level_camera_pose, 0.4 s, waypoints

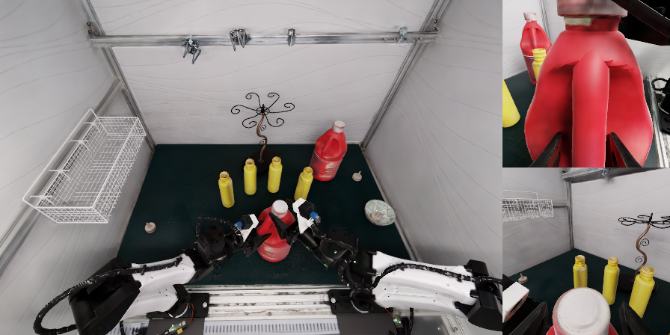R 86 587 333, -65 -1 76, 76 0 65, 69. L 41 695 319, 91 8 42, 42 0 -91, 45. Camera 880, 0 76 64, 100 0 0
R522647333435499576576500565069 L510674330591508542542500409045

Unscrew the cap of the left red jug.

R522647333435499576576500565068 L510672330591506541541500409046
